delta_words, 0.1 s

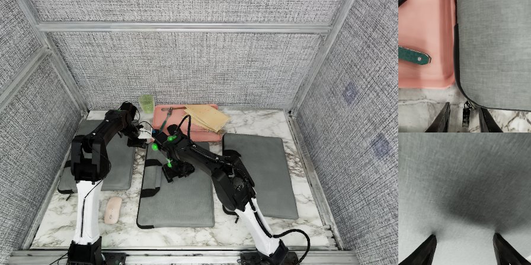R -82 836 431, -2 100 1, 90 1 44, 68. L -269 870 630, 28 95 14, 1 14 -99, 33. Camera 887, 0 78 63, 100 0 0

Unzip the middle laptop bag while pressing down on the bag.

R right 3 down 12 near 4 tipnear 1 tipright 1 close 1 L left 2 up 37 tipaway 3 ccw 1 tipright 1 open 1
